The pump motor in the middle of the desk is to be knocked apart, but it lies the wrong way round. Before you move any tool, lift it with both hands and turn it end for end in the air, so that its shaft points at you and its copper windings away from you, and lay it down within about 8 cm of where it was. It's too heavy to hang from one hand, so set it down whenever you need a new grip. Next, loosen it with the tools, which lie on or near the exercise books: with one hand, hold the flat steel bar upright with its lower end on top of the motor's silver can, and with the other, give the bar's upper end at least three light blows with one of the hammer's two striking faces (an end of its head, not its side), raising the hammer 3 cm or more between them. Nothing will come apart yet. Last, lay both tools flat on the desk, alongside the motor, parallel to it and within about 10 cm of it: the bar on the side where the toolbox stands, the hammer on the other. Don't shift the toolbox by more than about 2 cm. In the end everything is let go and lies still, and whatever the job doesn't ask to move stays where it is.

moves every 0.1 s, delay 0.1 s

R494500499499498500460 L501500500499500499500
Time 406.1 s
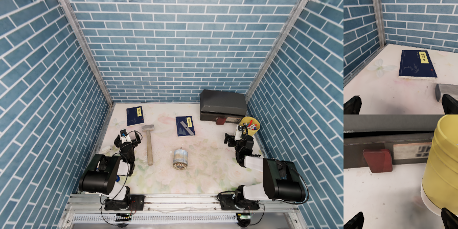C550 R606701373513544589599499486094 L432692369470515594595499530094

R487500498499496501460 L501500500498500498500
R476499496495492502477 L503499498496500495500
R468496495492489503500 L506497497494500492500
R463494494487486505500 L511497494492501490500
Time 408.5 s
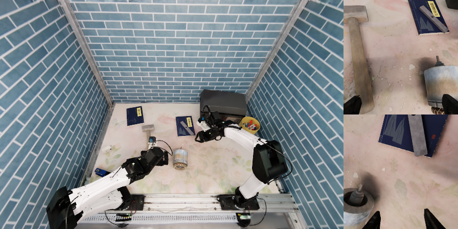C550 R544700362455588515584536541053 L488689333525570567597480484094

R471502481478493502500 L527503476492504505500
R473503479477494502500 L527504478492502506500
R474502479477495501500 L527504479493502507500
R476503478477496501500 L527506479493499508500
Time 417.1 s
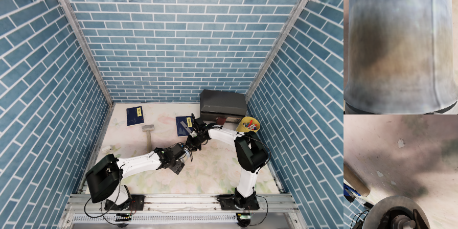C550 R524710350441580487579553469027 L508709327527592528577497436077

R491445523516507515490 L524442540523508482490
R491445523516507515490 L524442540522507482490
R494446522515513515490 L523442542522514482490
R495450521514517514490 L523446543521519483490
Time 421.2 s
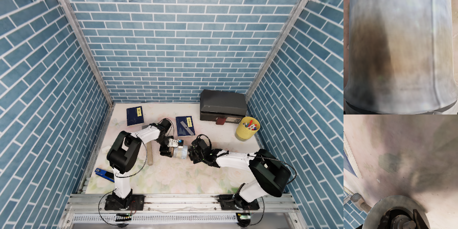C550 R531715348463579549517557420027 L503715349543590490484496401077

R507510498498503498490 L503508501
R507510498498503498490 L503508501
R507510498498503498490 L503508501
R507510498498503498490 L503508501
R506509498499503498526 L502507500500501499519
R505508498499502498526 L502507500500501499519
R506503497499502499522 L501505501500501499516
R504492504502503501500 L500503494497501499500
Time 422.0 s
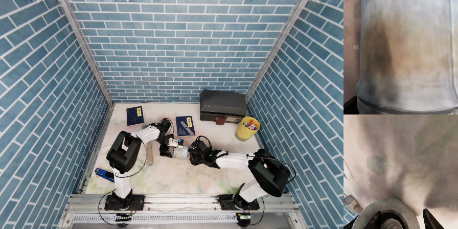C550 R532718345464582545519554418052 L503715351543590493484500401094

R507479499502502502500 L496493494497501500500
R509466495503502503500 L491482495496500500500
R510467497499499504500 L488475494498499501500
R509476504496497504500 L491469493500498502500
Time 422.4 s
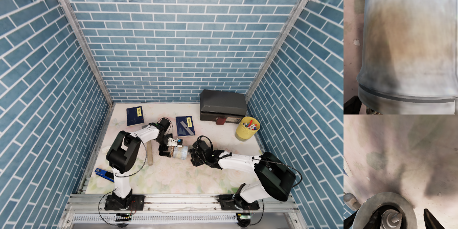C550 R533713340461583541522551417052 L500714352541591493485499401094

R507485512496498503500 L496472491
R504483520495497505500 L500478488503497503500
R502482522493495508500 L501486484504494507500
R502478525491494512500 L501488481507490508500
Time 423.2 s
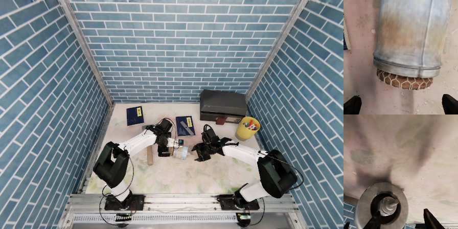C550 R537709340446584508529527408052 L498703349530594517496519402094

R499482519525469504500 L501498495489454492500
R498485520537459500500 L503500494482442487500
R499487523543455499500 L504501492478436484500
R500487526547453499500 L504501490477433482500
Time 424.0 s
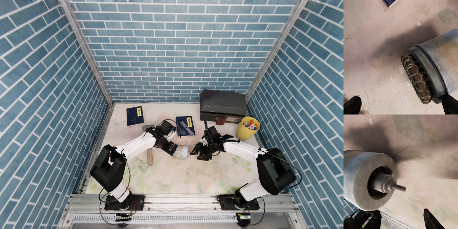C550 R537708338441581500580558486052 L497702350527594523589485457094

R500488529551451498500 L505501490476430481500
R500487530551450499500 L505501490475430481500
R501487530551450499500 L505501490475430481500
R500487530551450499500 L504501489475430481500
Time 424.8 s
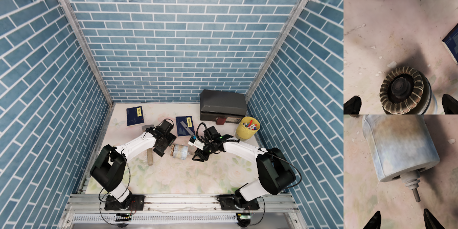C550 R537708337441581499531524592052 L498702351527593524547466582094

R500487529529481500500 L503501488486469491500
R499487529520493501500 L503502488491484495500
R500487529515499502500 L503502487493493497500
R500487530513502502500 L503502487494496498500
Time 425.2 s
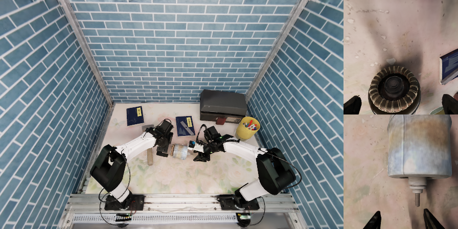C550 R537708337441581499512510599052 L498702351528593524521470593094

R500487529512504502500 L503502487495499499500
R499488527510504502500 L502502488495500499500
R500491520508504501500 L501502490496501500500
R500494513505503501500 L500501493
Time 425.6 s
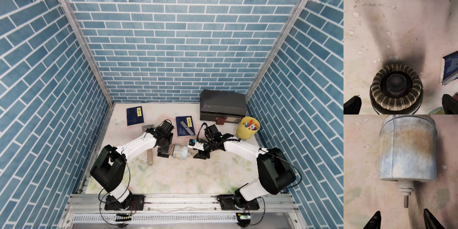C550 R537706343440580507513502599052 L499702349528593522519473594094

R500497506502502500500 L500500496
R500498502 L500500498
hold
hold
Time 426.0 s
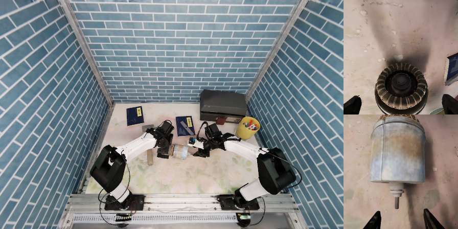C550 R537705344440580509514499599052 L499702348528594520520474595094

hold
hold
hold
hold
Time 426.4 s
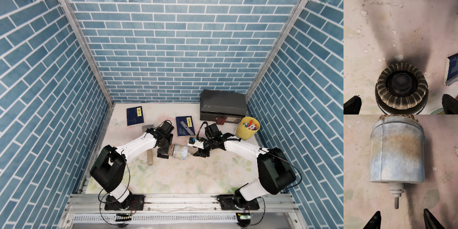C550 R537705344440580509515500599052 L499702348528594520520474595094

R494506497500503500500 L504508502500501499500
R488512494500505500500 L508517503
R490513494500505500500 L508517503
R490517494500504500500 L508521504
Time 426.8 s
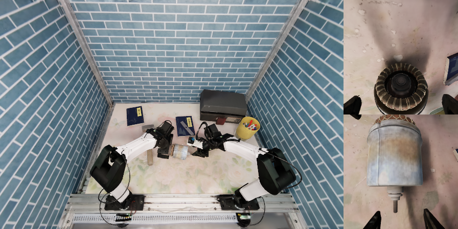C550 R535707344441580511518500598052 L500704348529594520520473594094

R491517499500503500500 L508522506499500499500
R490519500 L507523506
R491521498 L506522505
R494523496 L506519505
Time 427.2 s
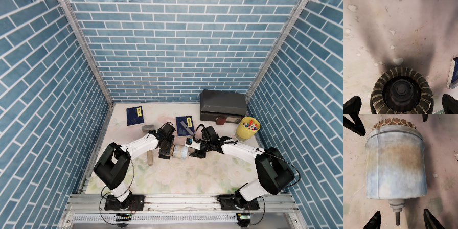C550 R532708345440578514521498598052 L501708349529594520521474594094

R495521495 L506517505
R495520495 L505516504
R495520495 L504517503
R496521495 L504518503
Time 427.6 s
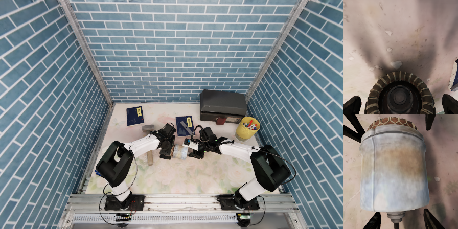C550 R530711346440578515521498598052 L503711350530593521521473594094

R498520494 L503516502
R499517494 L502513501
R499515493 L501511501
R499513493 L501510501
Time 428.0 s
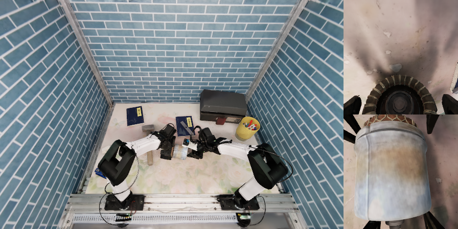C550 R529712346440579515522498598052 L503712351530593521521472594094

R499513493 L501510500
R499513493 L500510500
R500511493 L500509499
R500507495 L500505500
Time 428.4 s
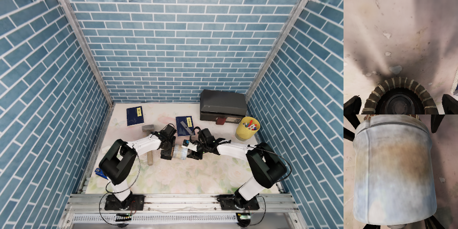C550 R529715345441580513521499598052 L503714351530593520520474594094

R500503498 L500502500
hold
hold
hold
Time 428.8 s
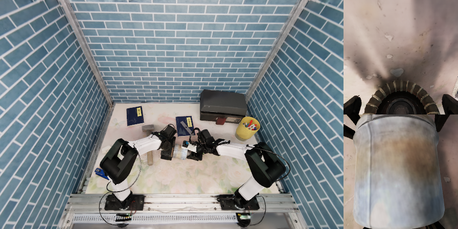C550 R529716344441580513521499598052 L503715351530593520520474594094

R501500499500500500460 L500500499500500500460
R501500499500500500460 L500500499500500500460
R501500499500500500467 L500500500500500500460
R501500501500501500477 L500500500500501500460
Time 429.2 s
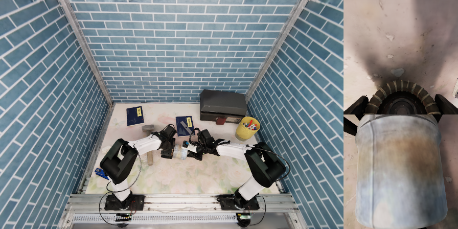C550 R529716344441579513520500598024 L503715350529594520520474595077

R501500501500501500477 L500500500500500500460
R501500501500500500477
R498495503502500501490 L503495503502500499490
R495491506503500503490 L506491507503501497490
R490478510506499506490 L512477512507501494490
R485465514509498509490 L517463518510501491490
R485452514509500510490 L518450519511502490490
R484439513510501511490 L518438519511504490490
R483434510510507511490 L519434520511510491490
R481431512512513512490 L519432525514515491490
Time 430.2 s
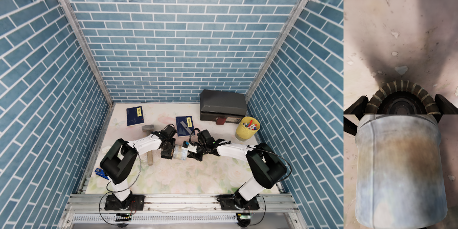C550 R529713341442580511523503597024 L504713349530594514522479595077

R479436512513519513490 L520437528516521491490
R477442511513522514490 L521444526516525490490
R476447509512524515490 L523450525515527490490
R476449511511526516490 L524453525515529490490
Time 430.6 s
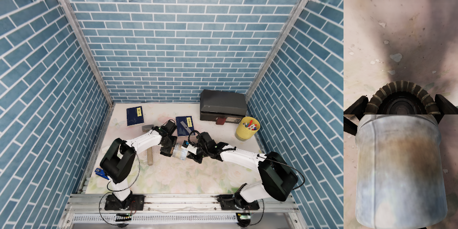C550 R528708338447581523541501591024 L505708349531595508539479590077

R475449513512527517490 L525453526516529489490
R475447514512528518490 L526451526516530489490
R474447515513529518490 L526451525516530488490
R474448515512529518490 L526451524515530488490
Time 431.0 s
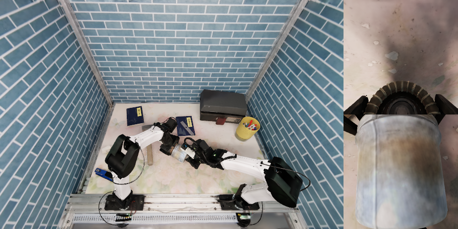C550 R526708333455582535562500578024 L506708350532595499560481578077

R474450514512529518490 L527453521515530487490
R474451513511530518490 L527454519513530487490
R474454512511530517490 L527455516512530487490
R473456513510530516490 L526457515511530486490
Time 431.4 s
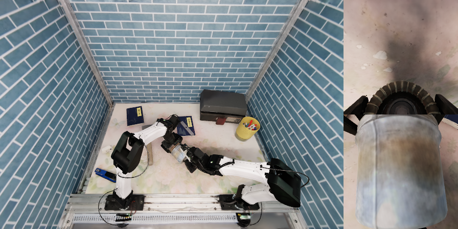C550 R525708330465582546580500560024 L510708351530595491578481559077

R472458514510530515490 L524458514510529486490
R473459513511530514490 L524457512509529486490
R475461513511531513490 L525458509509530486490
R477462512511531512490 L526458507508530486490
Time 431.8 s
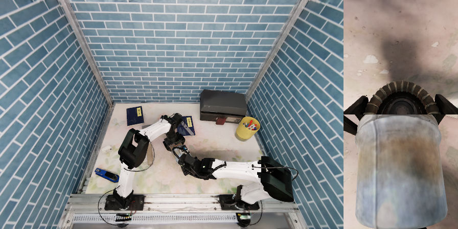C550 R521709328479582553593500537024 L512709352527595483591481538077

R478464512511531511490 L526459504507530486490
R480466511512530510490 L526460503507530486490
R482472512512527509490 L525466502506526486490
R484477512513523508490 L523470503506522486490
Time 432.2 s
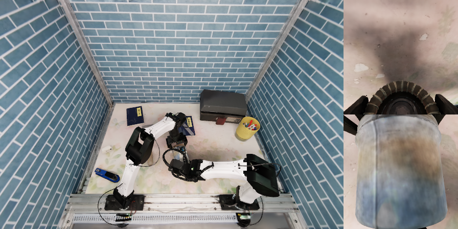C550 R518710326493582556599500512024 L515710352522595476597480513077

R487487512512516507490 L519480504505515487490
R490492513512510506490 L516485505505510487490
R492487514512506505490 L515481506505506488490
R494487513511503504490 L511481506504504490490
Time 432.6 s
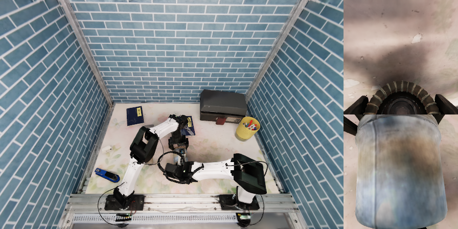C550 R516715325499582557600501500024 L517715351521594474598479502077

R496492511509502502490 L509487505503503492490
R498495509508501500490 L507491504503502493490
R500498508506500498490 L505494504502501494490
R501500507505500497490 L504497504502501495490
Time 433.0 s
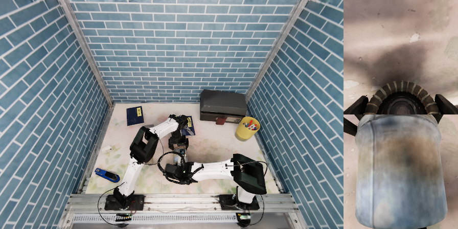C550 R516715325498582557600503499024 L517715351521594474598478500077

R502502507505500497490 L504498504502501496490
R503504505504500496490 L503501504501501497490
R504506504503499496490 L502504503501501498490
R506508503502499495490 L500507503
R506509502501499495490 L500508503501501499490
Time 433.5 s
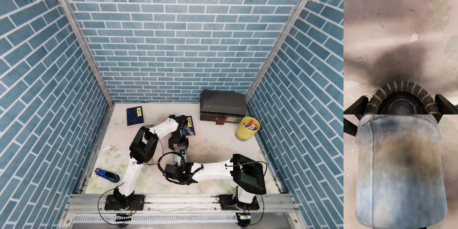C550 R516715325498581558600503499024 L517715351522594474597478500077

R506509502501499494490 L500508503
R506509502501499494490 L500507503
R506508502501499494490 L500507503
R506508502501499494490 L500508503
R506508502501499494490 L500508503
R506508502501499494490 L500507503
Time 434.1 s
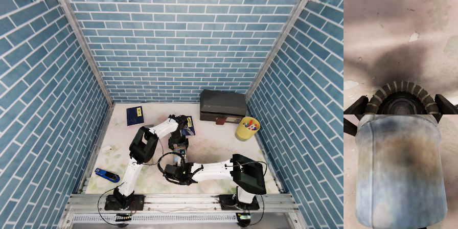C550 R516715325498581559600503499024 L517715351522594474597477499077

R506508501500499495490 L500508503
R505508501500498495490 L500508504
R505508501499498495490 L500508504
R505507501499498495490 L500508504
R505507501499498495490 L500508504
R505508501499498495490 L500508504
R505507501499498495490 L500508503
R505507501499498495490 L500508504
R505507501499498495490 L500508504
R505507501499498495490 L500508504
R505507501499499496529 L500507503501500500519
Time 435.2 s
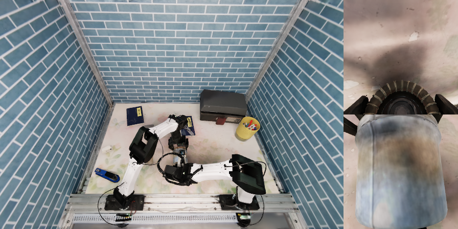C550 R516715325498581559600503499024 L517715351522594474597477499077

R504506501500499496529 L500506503500500500519
R504504500500499496525 L500505503500500500517
R503495500 L498499501
R500482494501500501500 L495485501
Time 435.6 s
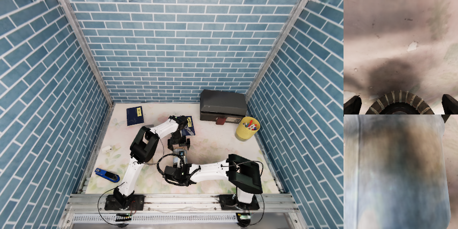C550 R517718325501581558600499500052 L518718352523594475597476499094

R499473489501501503500 L493475502
R504458488500499503500 L488461505501500501500
R506443487499498504500 L482449506503499501500
R514433500496496503500 L471440505507498502500
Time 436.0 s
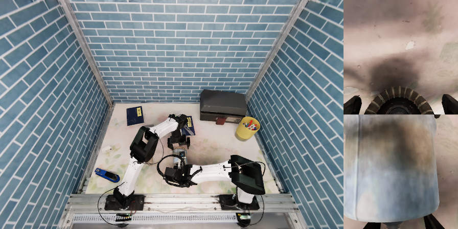C550 R518713322501582557600498502052 L517714354523594475597476499094

R523433510493494500500 L462431504512497503500
R529442526491493497500 L454426505517497503500
R532450537490494495500 L447431505520496505500
R524462538491494496500 L448448504518495507500
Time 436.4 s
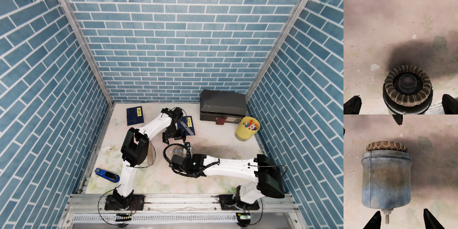C550 R526696331499586551600499503052 L507696357524597490597476499094

R517470535493493497500 L451462504517495507500
R511475531494493498500 L457471505516496507500
R507480533495493499500 L460477508516495507500
R504485537496493500500 L462477511518495506500
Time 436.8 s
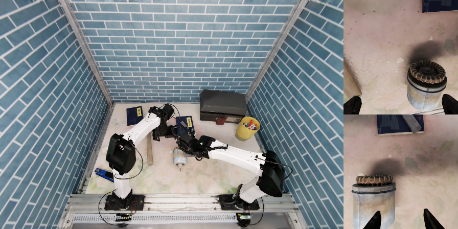C550 R531689344500589546600497505052 L494689357518598503598482502094

R504487538496494501500 L463478512519495506500
R502488539497493502500 L464481512519495506500
R499488541498492502500 L465484514520494506500
R498490541499492503500 L466488515520494506500
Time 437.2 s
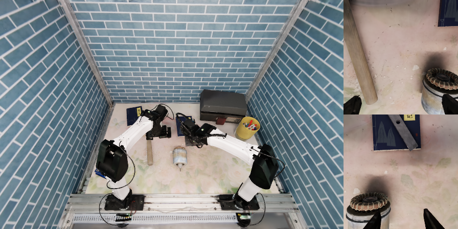C550 R534689358499591541600497508052 L484689359512598517599487505094

R496493542500491503500 L468492516521494506500
R495494542501490504500 L470495518521494506500
R493494544503489505500 L472496519522494506500
R491496545504488505500 L475498521522494506500
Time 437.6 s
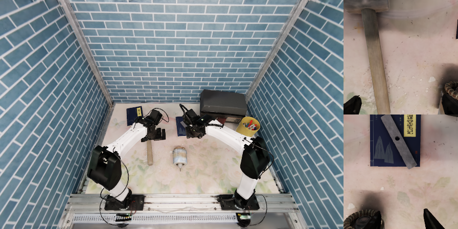C550 R535692371497593538599497515052 L475694360505595530599492508094

R490498546505487505500 L477499521522495506500
R489500546505486505500 L479499522522495505500
R489504544506484506500 L481500522522495505500
R489506542507483506500 L484500523522495505500
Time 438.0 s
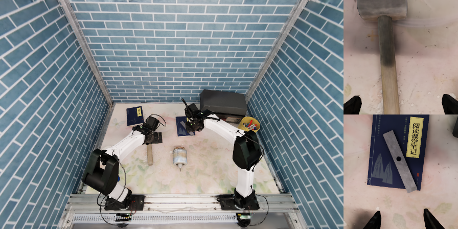C550 R536698384491592537597499525052 L469702362498591542599497511094

R488506539508483506500 L487498523521496504500
R487497531508487506500 L491490521518496503500
R486495526509487506500 L493489521517497502500
R486494522509488506500 L494489520516497502500
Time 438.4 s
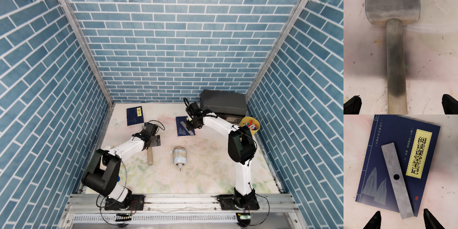C550 R536705391486592537593499537052 L466707364495585552599499512094

R487496521509489505500 L494494515514497502500
R490501517507490505500 L495493514512497502500
R492502514505491504500 L496492514511497502500
R493501511505493504500 L497492513510498502500
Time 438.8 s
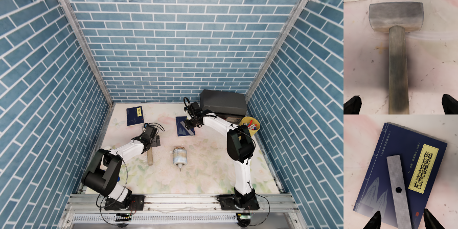C550 R534707396480589540589499546052 L465710366493581558599498514094

R493497509504495503500 L496492510508498502500
R493497507504495503500 L496493509507498503500
R493498507504495504500 L496494509507498502500
R493500507504495504500 L496496508507498503500
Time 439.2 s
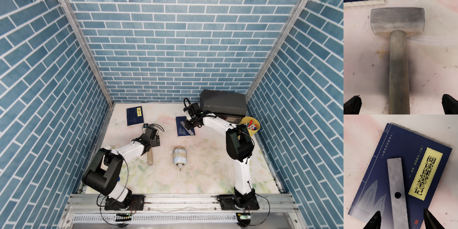C550 R534709397478589541586499550052 L465711367492579561599498514094

R494501506503495503500 L497496507506498503500
R494498506503497503500 L498492508506498502500
R495495505503498503500 L499489508505499502500
R495493505503499503500 L498489507505499501500
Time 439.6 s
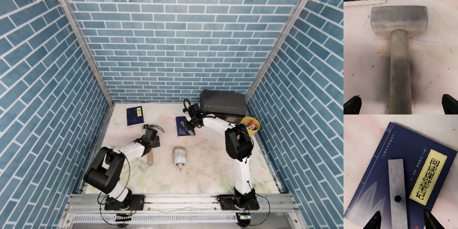C550 R533711398476588541585498553052 L464712367491578562599499515094

R495492504502499503500 L498490506504499502500
R495492504502499503500 L498490506504499502500
R496492504502499503500 L498491505503499501500
R496492504502500503500 L499491504503499500500
